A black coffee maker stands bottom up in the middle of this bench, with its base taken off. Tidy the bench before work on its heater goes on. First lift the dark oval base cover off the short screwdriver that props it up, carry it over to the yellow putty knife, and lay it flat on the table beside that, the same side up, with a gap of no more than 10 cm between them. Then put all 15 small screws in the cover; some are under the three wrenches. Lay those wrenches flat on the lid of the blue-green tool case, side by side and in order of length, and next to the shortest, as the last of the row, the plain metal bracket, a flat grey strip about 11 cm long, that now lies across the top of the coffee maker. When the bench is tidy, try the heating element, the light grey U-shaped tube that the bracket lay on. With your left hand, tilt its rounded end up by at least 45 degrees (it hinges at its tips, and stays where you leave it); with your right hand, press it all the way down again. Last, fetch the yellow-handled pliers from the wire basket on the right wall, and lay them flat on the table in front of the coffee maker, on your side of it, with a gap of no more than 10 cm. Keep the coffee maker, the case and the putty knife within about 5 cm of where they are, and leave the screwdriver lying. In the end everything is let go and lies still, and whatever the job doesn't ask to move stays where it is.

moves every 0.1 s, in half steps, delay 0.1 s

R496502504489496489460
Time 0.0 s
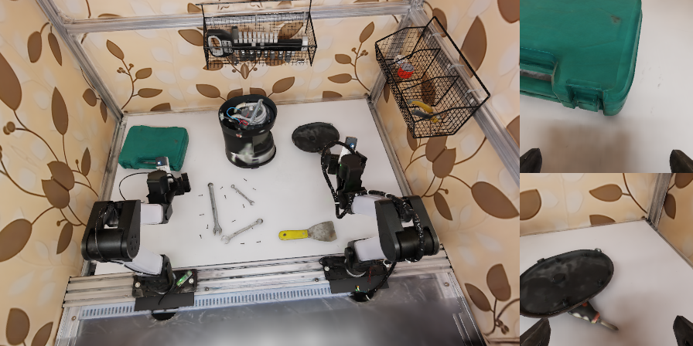C560 R570709400514531594599501485094 L414727387490554583599498513094

R493504507478490476460
R489502513471486467460
R486494517469480461475
R485496513467478459485
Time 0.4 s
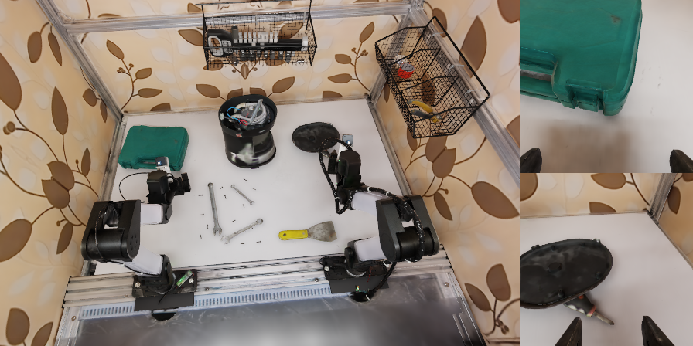C560 R569711402514541590599489490033 L414727387490554583599498513094

R485502509463476459500
R483506507462472458500
R483510507461472460500
R483516507459470460500
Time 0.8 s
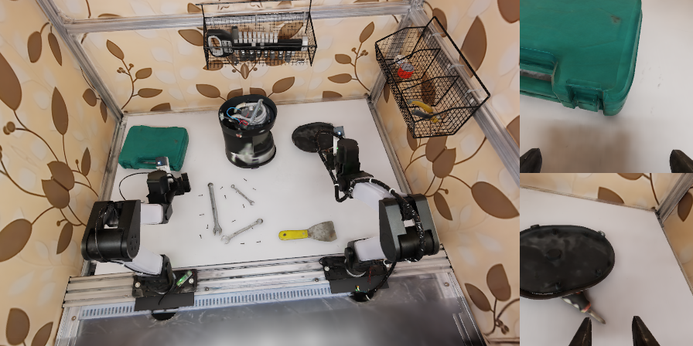C560 R568710404513551585596472501030 L414727387490554583599498513094

R484520505459468460500
R482518502459466462500
R482514502461464464500
R482514502461462464500
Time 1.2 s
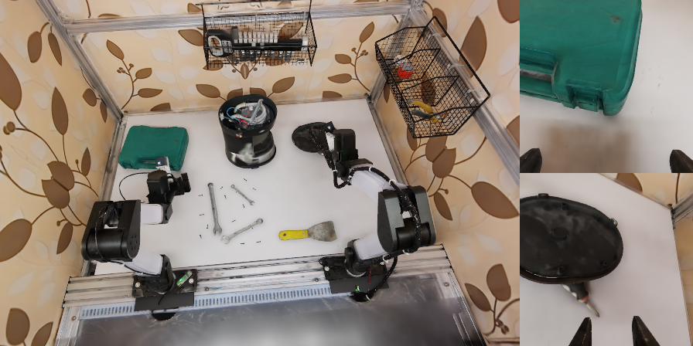C560 R566711406512563576589458520030 L414727387490554583599498513094

R482514502461460466500
R482514502461458468500
R482512500461458468500
R484512501460456470500
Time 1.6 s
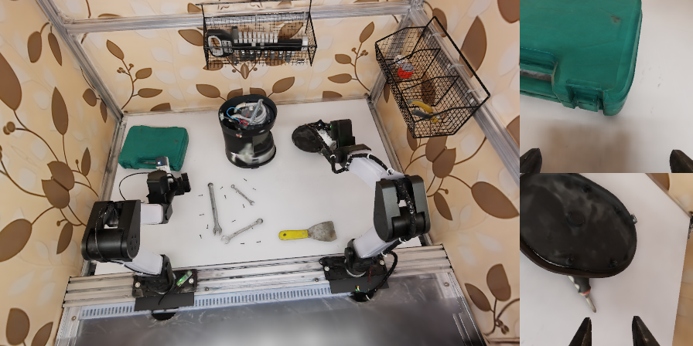C560 R564712409510575565575451545030 L414727387490554583599498513094

R484512499460456472500
R484514497460454474500
R486514495460454476500
R487516493460452478500
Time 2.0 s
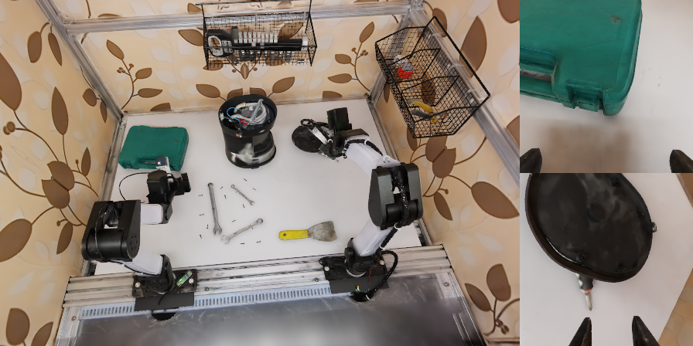C560 R562713411509583555560451564030 L414727387490554583599498513094

R487514493460452478500
R487516493460450480500
R487516491459450482500
R489516489459450484500
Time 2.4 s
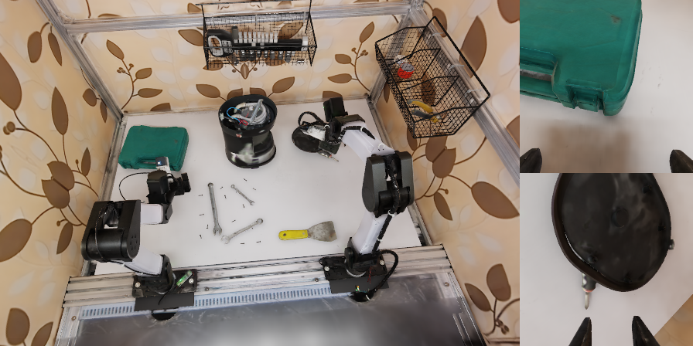C560 R560714413507590543539458582030 L414727387490554583599498513094

R487516485459450486500
R489516485459448488500
R489516483459448490500
R492518481459448492500
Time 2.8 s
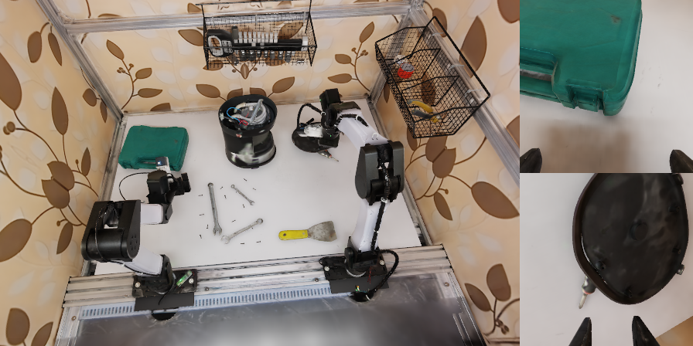C560 R557715416505595530517470594030 L414727387490554583599498513094

R492520477456448494500
R492520475456446496500
R492520475456446498500
R495522469462456501500
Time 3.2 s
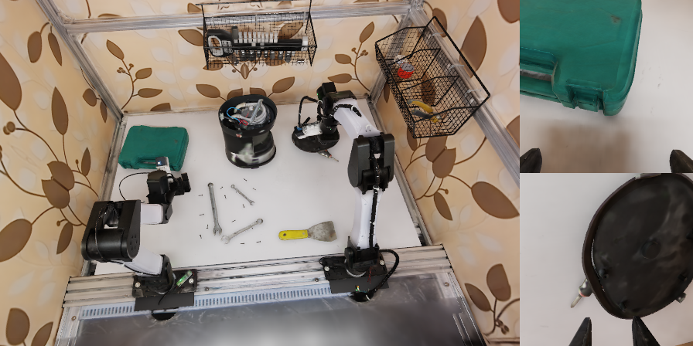C560 R555717419502599516490485598030 L414727387490554583599498513094

R497524468470468501500
R499526464474478502500
R498524472478482502500
R498524480482486502500
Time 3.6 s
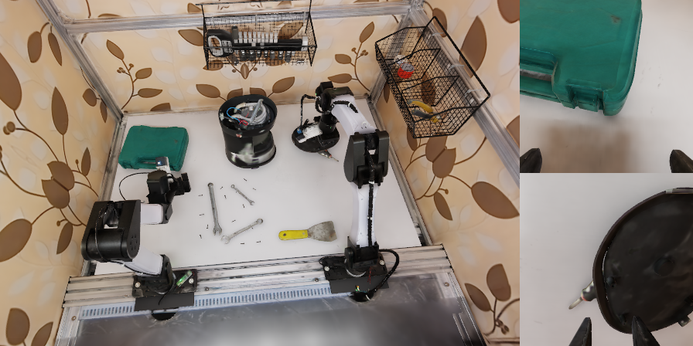C560 R555719417501600508479493598030 L414727387490554583599498513094

R500522482484488503500
R500516482486490501500
R502510482488494501500
R500506482488494501500
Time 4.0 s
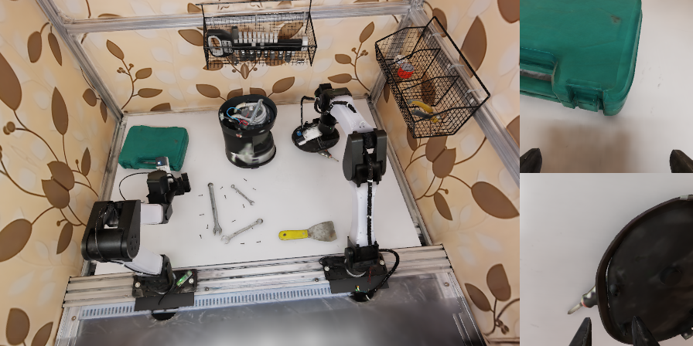C560 R555722417501600505475495597030 L414727387490554583599498513094

R500506482488496501500
R502506482488496501500
R502508482488496501500
R502508482490498501500
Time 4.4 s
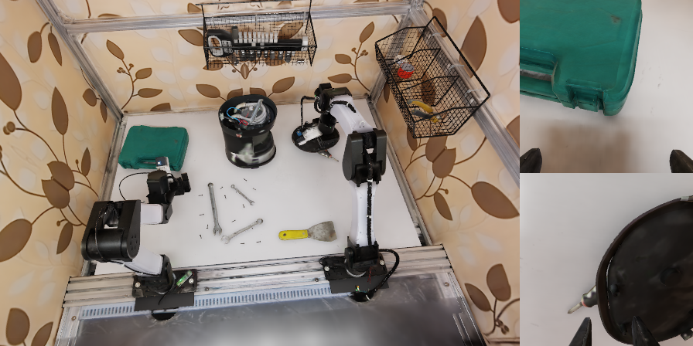C560 R555722417501600504474496597030 L414727387490554583599498513094

R501504486492498501500
R501500492
hold
hold
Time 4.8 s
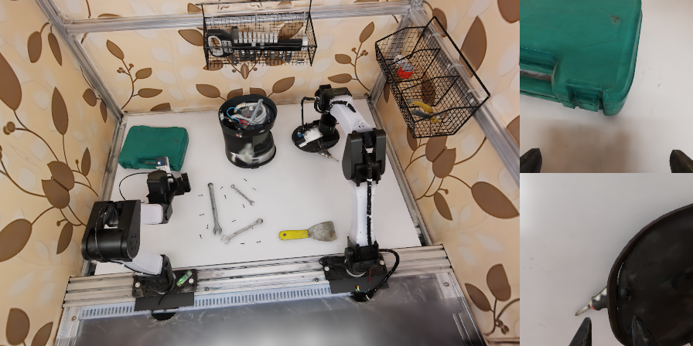C560 R555722415500600500473500596030 L414727387490554583599498513094

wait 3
R500514502
R498526502502504500500
R498536502
R498532500
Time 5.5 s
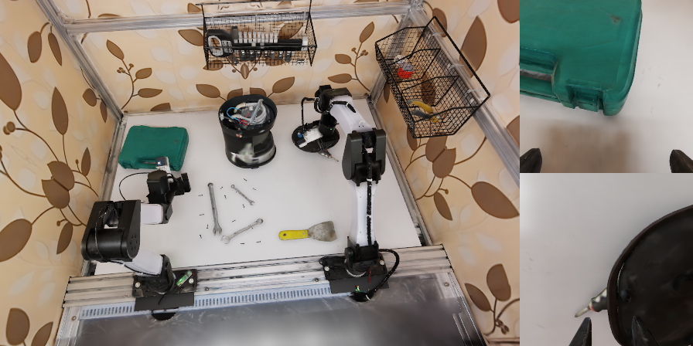C560 R555725414500600499473501596030 L414727387490554583599498513094

R498526504
R498524504
R498526502
R498526500
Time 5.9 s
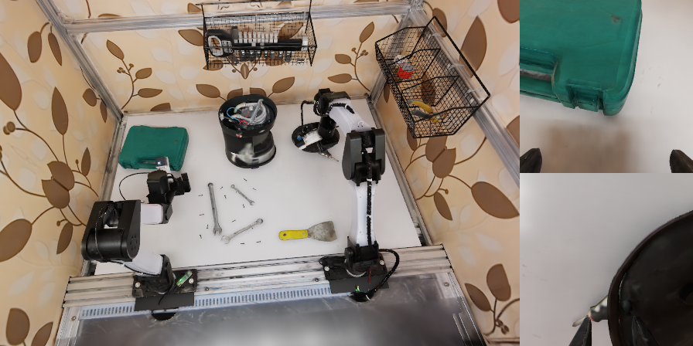C560 R555727415500600500473500596030 L414727387490554583599498513094

R498526502
R498528500
R498524498
R498518500
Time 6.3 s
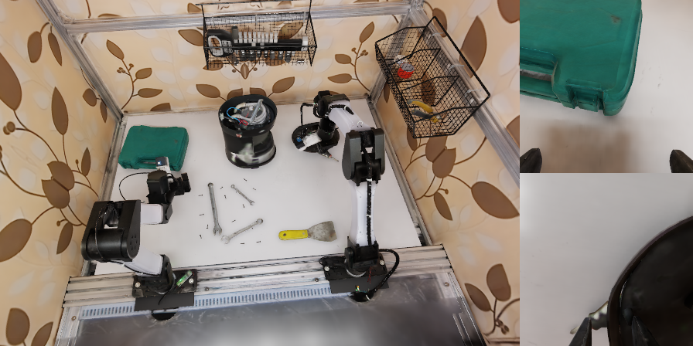C560 R555730415500600500473500596030 L414727387490554583599498513094

R498514500
R498512500
R498510498
R498510498
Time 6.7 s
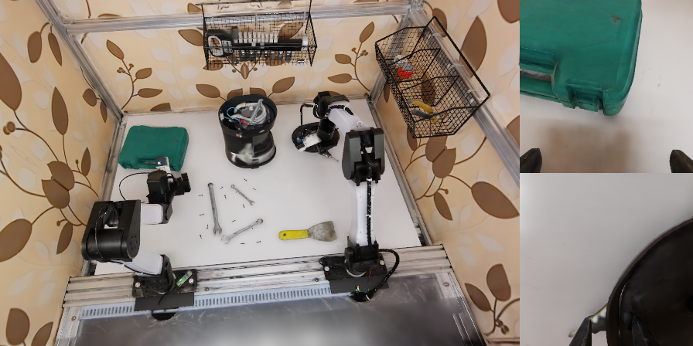C560 R555730415500600501473500596030 L414727387490554583599498513094

R498510496
R498506498
hold
hold
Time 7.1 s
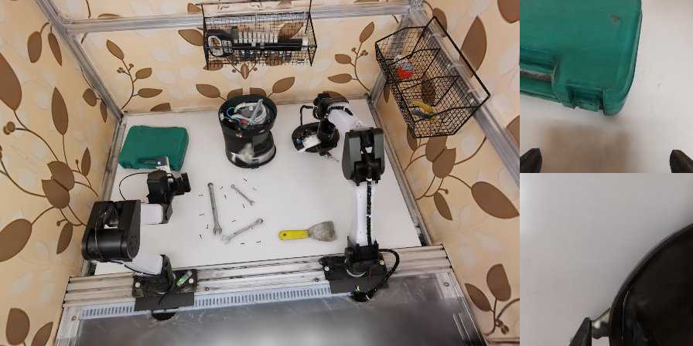C560 R555732415500600500475500597030 L414727387490554583599498513094

R500498500502502500469
R500498500500502500469
R502498498500502500489
R502496496500500500493
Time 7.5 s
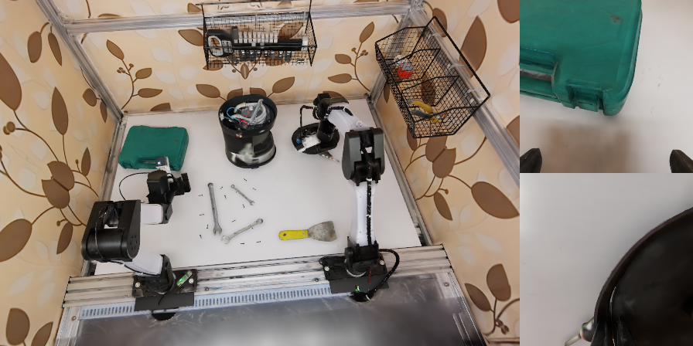C560 R555732415500600501475499597007 L414727387490554583599498513094

R500496496500500500493
R500498496500500500493
R500488496
R502478496
R500460496
R500442496
R500416498
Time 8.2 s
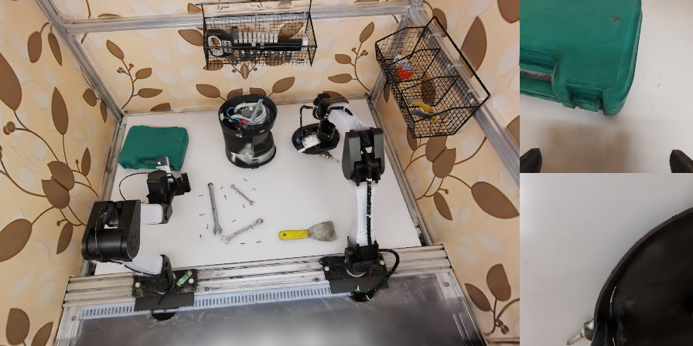C560 R555731414500600498476502597007 L414727387490554583599498513094

R499398506
R500416504
R500444500
R501470494
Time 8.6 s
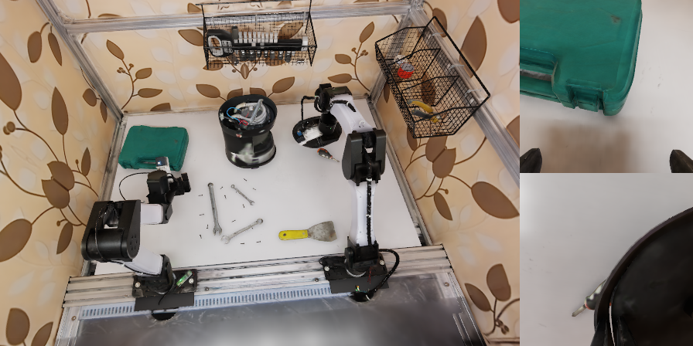C560 R555721415500600499476501597007 L414727387490554583599498513094

R500474498
R500474504
R499474508506500501493
R499474508506500501493
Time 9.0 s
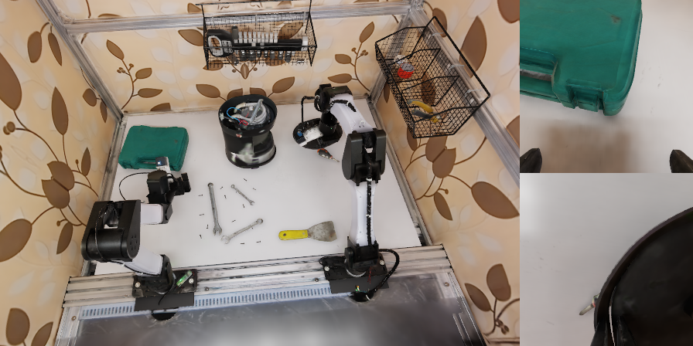C560 R555721413500600497476503597007 L414727387490554583599498513094

R499476510508500501493
R502486504
R502492502
R500492502
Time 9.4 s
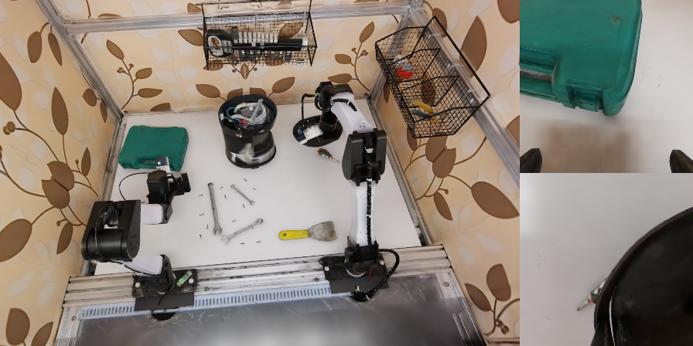C560 R555718415500600500476500597007 L414727387490554583599498513094

hold
hold
hold
hold
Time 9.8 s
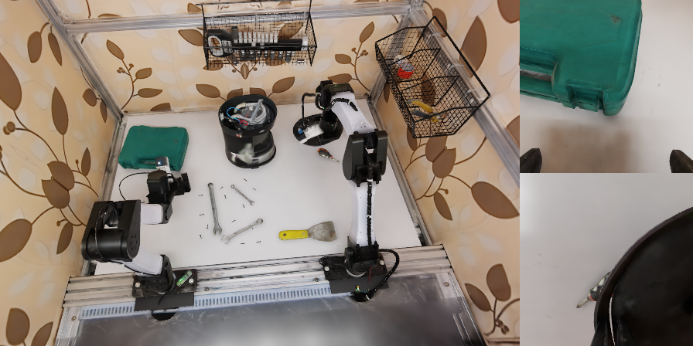C560 R555718415500600500476500597007 L414727387490554583599498513094

hold
hold
hold
hold
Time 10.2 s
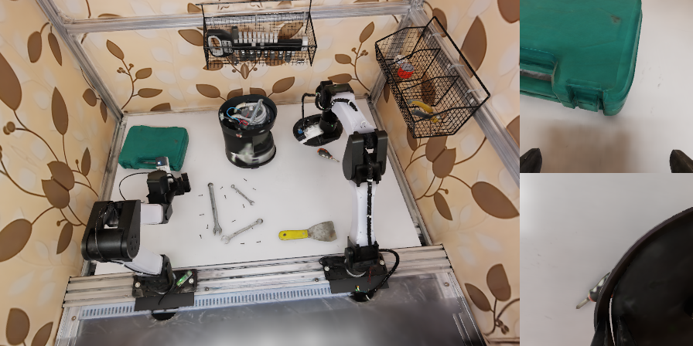C560 R555718415500600501476499597007 L414727387490554583599498513094

hold
R492500471
R485502442
R477500422
R468494427
R464496435506498501493
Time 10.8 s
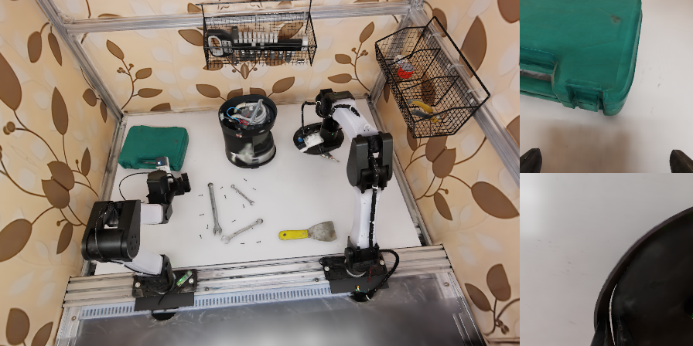C560 R553718402500600498476502597007 L414727387490554583599498513094

R468502435
R470506433
R470506429
R470504429
